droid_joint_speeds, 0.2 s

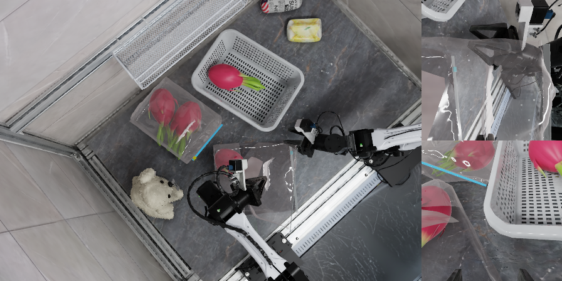R joints 55 79 30 20 20 24, 270 -26 129, 75 47 -46, 42 -88 -22, 46. L joints 1 84 66 -81 64 36, 225 156 226, -6 -90 -44, -46 -36 81, 2. Camera 305 304 1351, 11 -9 -99, -65 -76 0

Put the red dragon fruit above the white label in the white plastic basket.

[0.52, 0.35, -0.09, 0.51, 0.58, 0.29, 0.51, 0.00, 0.00, 0.00, 0.00, 0.00, 0.00, 1.00]
